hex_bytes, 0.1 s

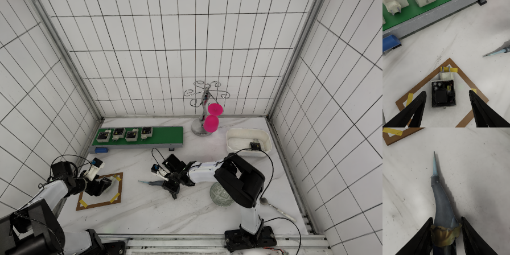R -136 830 389, -52 84 19, 34 0 94, 50. L -438 787 383, 31 78 54, 87 -1 -49, 78. Camera 860, -2 74 67, 100 2 0

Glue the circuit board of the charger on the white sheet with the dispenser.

7FB7FC80A7F9800807A1C7EE7FF8257FB7EF7F52BC
